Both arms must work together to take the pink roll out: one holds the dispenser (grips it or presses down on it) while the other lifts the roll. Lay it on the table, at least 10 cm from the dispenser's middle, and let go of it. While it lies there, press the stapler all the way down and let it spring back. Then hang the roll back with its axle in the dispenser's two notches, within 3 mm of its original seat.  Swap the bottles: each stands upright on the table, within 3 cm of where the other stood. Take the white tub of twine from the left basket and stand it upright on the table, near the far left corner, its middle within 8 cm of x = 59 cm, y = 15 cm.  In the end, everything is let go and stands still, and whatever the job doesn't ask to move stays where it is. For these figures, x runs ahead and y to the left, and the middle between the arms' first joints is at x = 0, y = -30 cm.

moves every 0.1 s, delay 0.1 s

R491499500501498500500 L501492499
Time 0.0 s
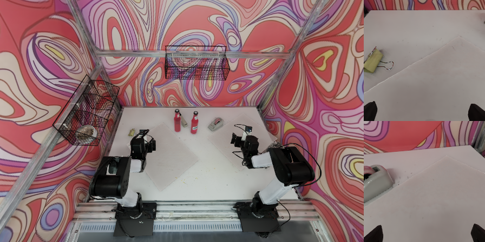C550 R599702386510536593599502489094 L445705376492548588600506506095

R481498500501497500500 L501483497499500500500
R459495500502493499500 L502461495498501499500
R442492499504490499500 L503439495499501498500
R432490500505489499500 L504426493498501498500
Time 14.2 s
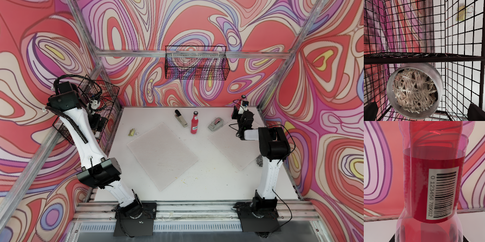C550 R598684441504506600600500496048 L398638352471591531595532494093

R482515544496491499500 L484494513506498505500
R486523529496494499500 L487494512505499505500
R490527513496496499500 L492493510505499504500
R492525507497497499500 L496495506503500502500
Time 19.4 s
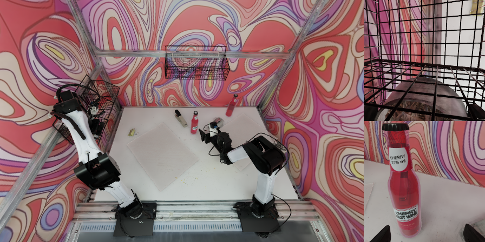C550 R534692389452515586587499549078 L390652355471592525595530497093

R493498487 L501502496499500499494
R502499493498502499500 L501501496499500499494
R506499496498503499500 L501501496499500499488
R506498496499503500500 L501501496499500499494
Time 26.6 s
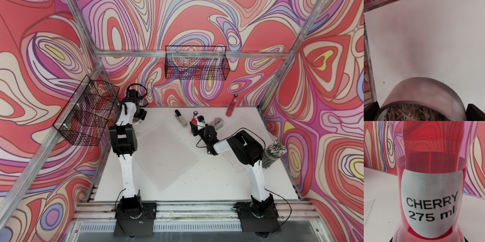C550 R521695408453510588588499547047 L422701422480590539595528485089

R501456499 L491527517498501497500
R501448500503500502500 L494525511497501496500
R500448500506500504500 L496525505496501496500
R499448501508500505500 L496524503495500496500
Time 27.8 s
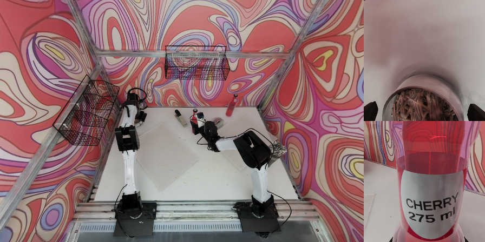C550 R522689407453517587588499547047 L419713430482591537595526484093

R497477502508500505500 L499508495497500498500
R498488502505500503500 L499510494497500498500
R500495501503500502500 L500509495497500498500
L501506497
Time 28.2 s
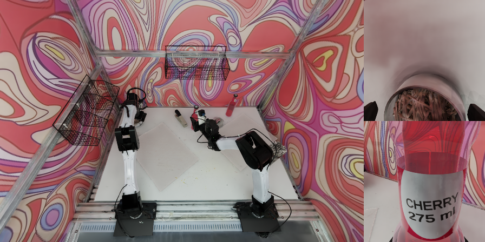C550 R522682408453510588588499547047 L418714429483592536596524484093

L501505498
R499503500
R500505500 L500496501
R500505500 L500493503
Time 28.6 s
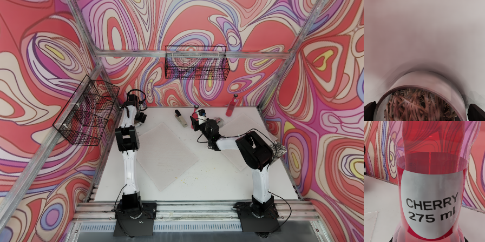C550 R522681408453508588588499547047 L419717428484593533596523483093

R500506500 L500493503
R500506500 L500494503
R500505501 L500497501
R500505501
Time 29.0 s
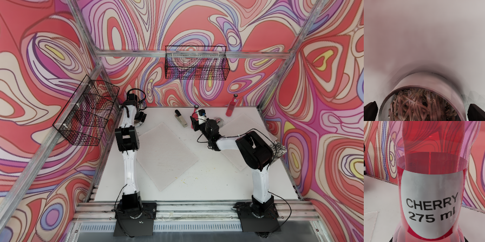C550 R522681408453508588588499547047 L419715429484592535596523483093

R500505500
R499505500
R499505500
R493505495499498499500 L500498501502500500500
R486506490499497499500 L500496502503501500500
R466506486499493499500 L501491505506501499500
R448505482499490499500 L502478510511502498500
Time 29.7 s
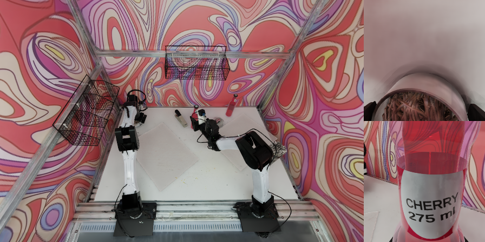C550 R519681407451508587587499549047 L419718428484593534596523483093

R436508493499490499500 L502469513516503496500
R434511505498491499500 L502460516520504494500
R452524512497494498500 L505448518525505492500
R471538513495497496500 L506438521529505490500
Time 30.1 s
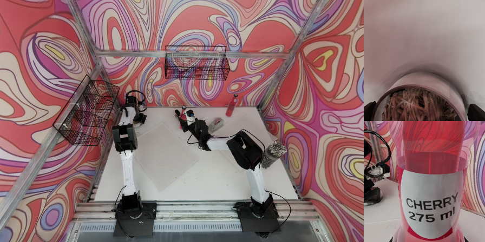C550 R496681407440503580580499560047 L420715428492589544597518483093

R489546507494500495500 L513435514531505489500
R497547503495501496500 L519435508531504488500
R500537501496501497500 L527444491528504489494
R502523501 L532449482526504489494
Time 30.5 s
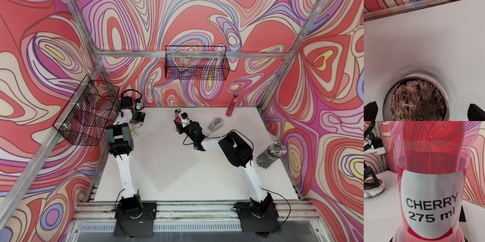C550 R495694408440510579580499560047 L424705425501581559598511483091

R502509501 L535456470524504491488
R502506501 L536459465523505492488
R502506500 L539461461522505492488
R502506500 L542462460521506492488
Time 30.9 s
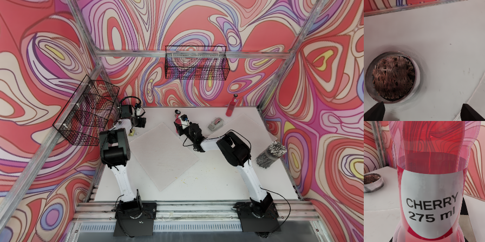C550 R494695408440509579580499560047 L433701409509573568598505481075

R502505500 L541463461520505493488
R502506500 L539466461519505493488
R502506500 L531469471517504494488
R502506500 L524474480515503495488
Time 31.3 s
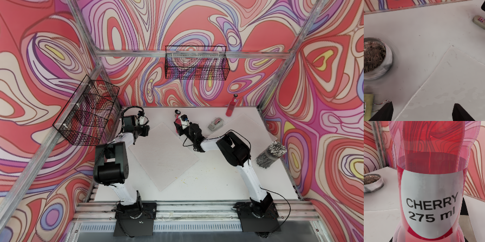C550 R494695408440509580580499560047 L445696393517564575597501477057

R502505500499501499532 L514477494512502496488
R502505500499501499532 L509482500509501497488
R502512500497501497519 L506484503507501498490
R503527499492501493500 L506485503507501499495
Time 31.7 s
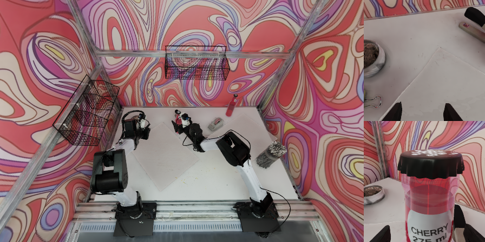C550 R494688409440498580580500560078 L447694391519560578597500477040

R502531499490500492500 L506486502506501499500
R502532499490500492500 L506487502506501499500
R502530498491500492500 L505488501505501499500
R501527498492500493500 L503492500504501499500
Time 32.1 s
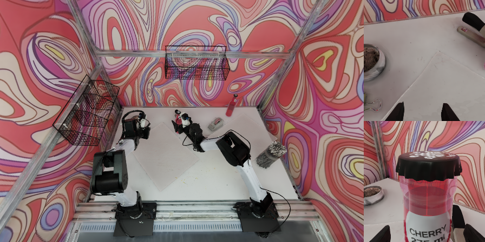C550 R494691409440502580580499560078 L448691391520556580597500476039

R501523498493500494500 L501496500
R501517499495500496500
R501511499497500498500
R501506499
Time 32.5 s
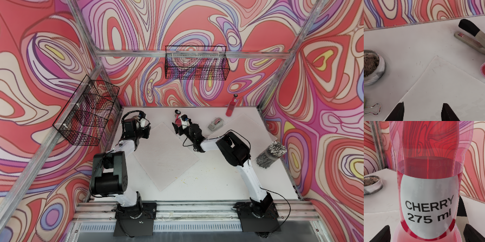C550 R495696408441509580580499560078 L448690391520555581597500476039

R500502500
hold
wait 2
R503498495 L509502499500502500500
R507498491 L518503498500504500500
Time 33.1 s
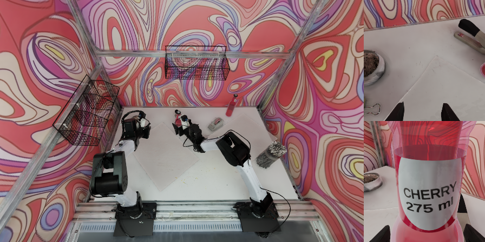C550 R495697408441509580580499560078 L448690391520555581597500476039

R515495479 L540504495501509499500
R521483471 L556504494503513499500
R528472464502499505495 L568504492504516498500
R531463462502498508495 L572503493505517498500
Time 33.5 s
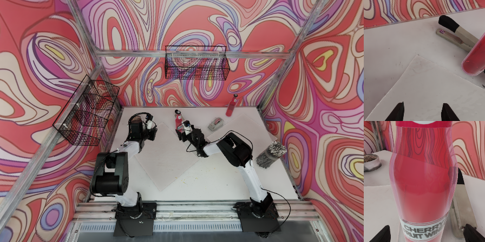C550 R505704397442519579580499559075 L468693388535553577591499459039

R539466474498499510488 L573503495506517498500
R547474487493499510488 L573506496506517498500
R557479510489502511488 L572511501504516498500
R565483525486504511488 L571510507504514498500
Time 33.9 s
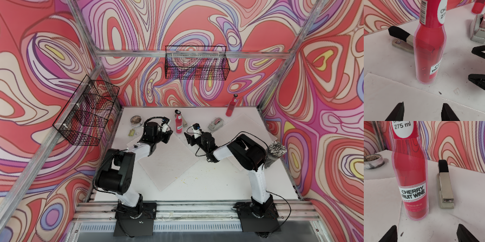C550 R519700393443521580582507557060 L490694385550549571582500443039

R565487530484504510488 L572503519505512497500
R562492528481503509488 L573494529507510496500
R559491526480502509488 L572491535507508495500
R557485527481501510488 L570494537506506496500
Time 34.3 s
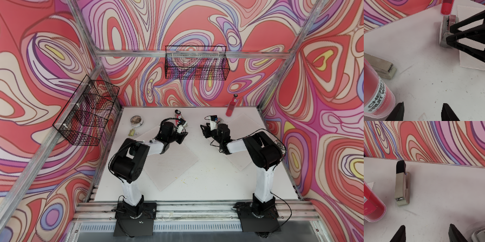C550 R545699405451531582587523543042 L515695390563545564572499430039

R557480525482501512488 L567499539504505496500
R558481522482501513488 L566502540503504497500
R556491513482501513488 L564505541503502497500
R554500507483500513488 L563509540501502498500
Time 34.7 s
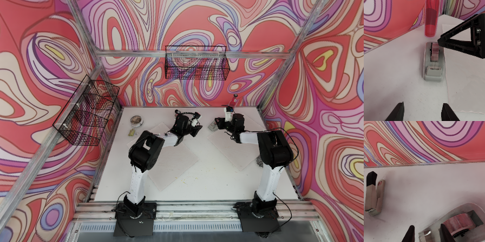C550 R571696417455540580587540528021 L541692403572535561564501424039

R539505500486499511488 L561514538500502499500
R526507497489497510490 L558517537498501500500
R508505497493496507492 L544520529497500502500
R495504497495495505494 L531522521496499503500
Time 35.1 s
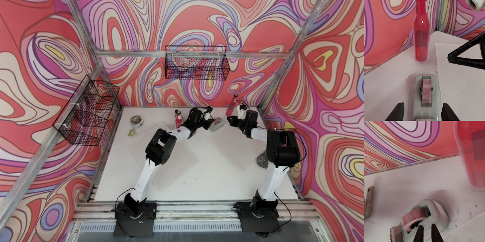C550 R583697417455545577585549521006 L559690414576529559561501421039

R491501499497495503495 L514524510495498504500
R492498500499496503500 L504524507495498504500
R493497501500496502500 L500523504495498504500
R493497502500496502500 L500520504496498503500
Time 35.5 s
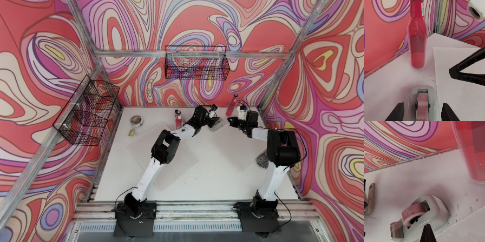C550 R582698416453546576583551521000 L563691415576531558561500420039

R494497502500497502504 L500519505497497503500
R496498501 L499518505498497503500
R497500499 L499517504498498503500
L499512502
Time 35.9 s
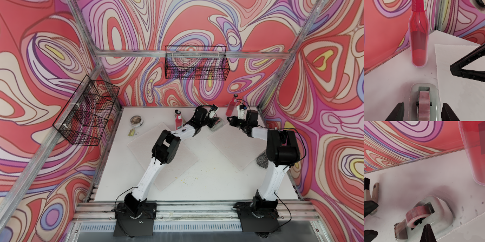C550 R581697417450545574582552523000 L563695416574533558562500421039

L500504501
L501497501
L501494500
L501496500
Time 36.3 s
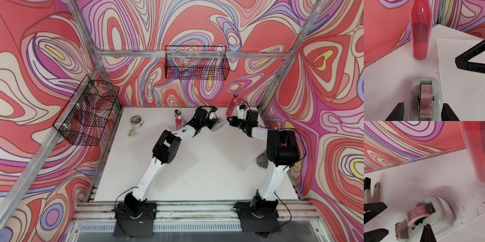C550 R581697417450545574582553523000 L562697417573535559562500422039

L501498499
L501498499
L501498499
L501498499
L501498499
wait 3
L499498500
hold
R498503504500501499490 L503502503
R495506507 L506505505
R491510514 L512512510
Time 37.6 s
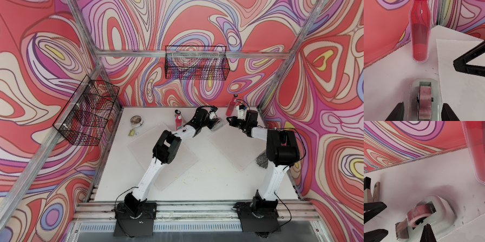C550 R579700417450546573582553523000 L564695417574533559562500422039

R488509521502503500500 L517521512
R490504523503503500500 L515531510
R492500522504504500500 L510537506496499503500
R498496516505503499500 L505535503495499503500
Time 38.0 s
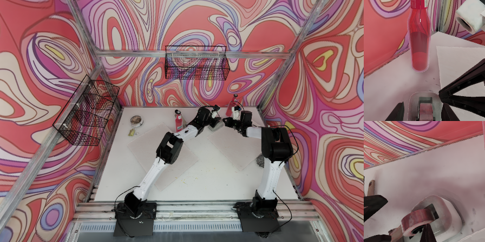C550 R574705421450547572582554521000 L569701421575531559562501421039

R503495512505503499500 L502529503496499502500
R504499508504503499500 L501521502497499501500
R504504507504502499500 L500515502
R504509505503502499500 L500511501498499501494
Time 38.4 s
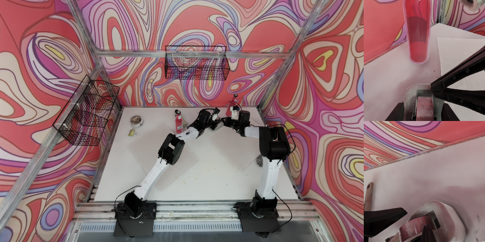C550 R574706422451547573582553521000 L569705421574533559562501421039

R504512504503502500500 L500508501498499500494
R504511503503502500500 L500508501498499501495
R503513501 L500508501
R503512499 L500508501498500500475
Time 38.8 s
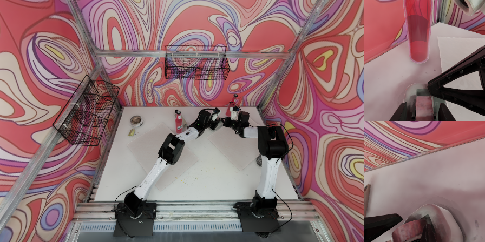C550 R574707424451543576582552523000 L569705421574532559562501422026

R503513497 L500510500498500501476
R503513496 L499510499498500501488
R503513495497501499500 L497510500498499501493
R503513495497501499500 L497510500498499501493
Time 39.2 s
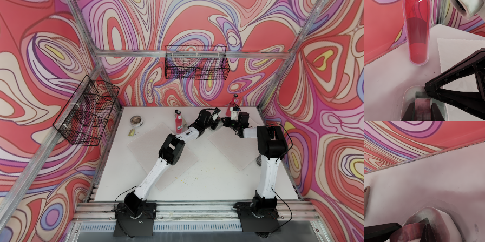C550 R575707424451542577582552524000 L570705421574532559562501421017

R503513495497501499500 L497510500498499501492
R503512495496501499500 L497510500
R503512495496501499500 L498510500
R502512495496500499500 L498508500
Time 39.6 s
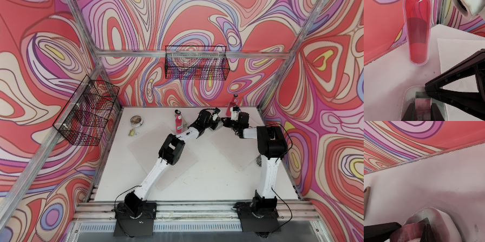C550 R575707424451541577582552524000 L570705421574532559562500422017

R502512495496500499500 L499508501
R502511495496500499500 L500504501
R502511495496500499500 L500500502
R502511496496500499500 L501494502
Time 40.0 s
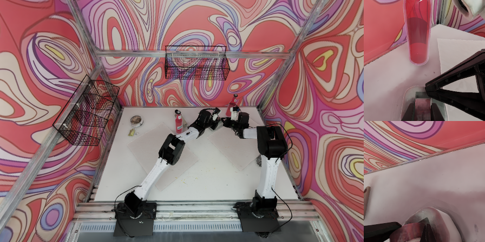C550 R575707424451541577582551524000 L570705421574532559562500422017

R501510496496500500500 L501488503
R501509496496500500500 L502482503
R500509496496500500500 L502476503
R500509496496500500500 L502476503
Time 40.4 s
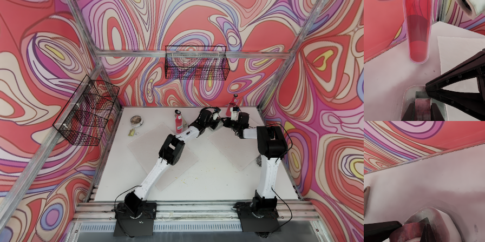C550 R575707424451541577582551525000 L570705421573536558562499422017

R500509496496500500500 L502477502
R500509497496500500500 L502477502503500498490
R500509497496500500500 L502477502504500498490
R500509497496500500500 L502477502504500498490
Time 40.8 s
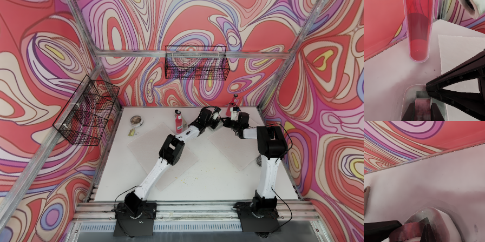C550 R575707424451541577582551525000 L570705422573537558563499422017

R501509497496500500500 L502477502504500498490
R500509497496500500500 L502477502504500498490
R500509497496500500500 L502478502504501498490
R500509496496500500500 L502478502504501497490
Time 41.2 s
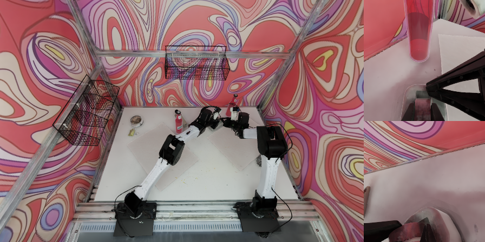C550 R575707424451541577582551525000 L570705422572538558563499422017

R501509497496500500500 L502479502504501497490
R500509497496500500500 L502481502504501497490
R500508497496500500500 L501481503504501497490
R500508497496500500500 L502481502504501497490
R500508497496500500500 L502482502504501497490
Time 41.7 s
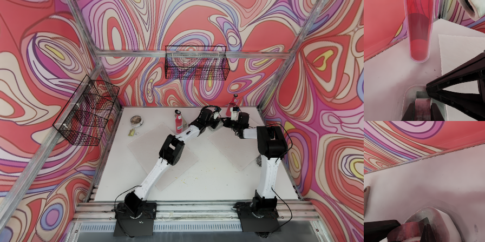C550 R575707424451541577582551525000 L570704422572538558563499422016

R500508497496500500500 L503483501504501497490
R500508497496500500500 L502483502504501497490
R500508497496500500500 L503483501504501497490
R500508497496500500500 L503484501503501497490
R500508497496500500500 L503484501503501497490
R500508497496500500500 L502484502503500497490
R500508497496500500500 L502485501503500497490
R500508497496500500500 L503485501503500497490
R500508497496500500500 L502485502503500497490
R500508497496500500500 L501486502503500497490
R500508497496500500500 L501486502503500497490
R500508497496500500500 L502487502503500498490
R500508497497500500500 L501495500
R500508497497500500500 L498517497495500504490
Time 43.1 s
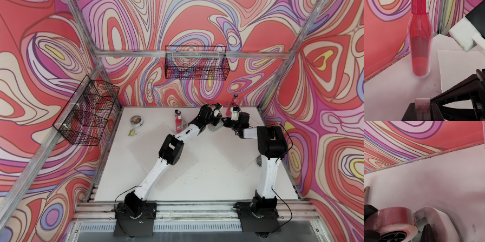C550 R575708424452541577582551524000 L572688424575523561563503422016

R499508497497500500500 L496548494489500509490
R499508497497500500500 L495567494485500511490
R500508497497500500500 L495568495485499512490
R499508497497500500500 L496562495486499511490
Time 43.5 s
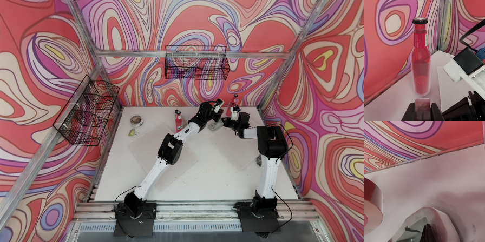C550 R575708424452541577582551524000 L571688424575524561562502422016

R500508497497500500500 L496550496489499509490
R500508497497500500500 L497539497492499506490
R499508497497500500500 L498526498495499504490
R499508497497500500500 L499510499
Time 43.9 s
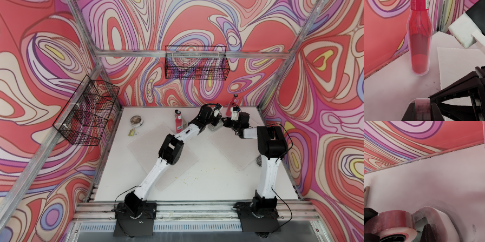C550 R575708424452541577582551524000 L570700422573535558562500422016

R500508497497500500500
R500508497497500500500 L501493501
R499508497497500500500 L501492501
R500508497497500500500 L501492501
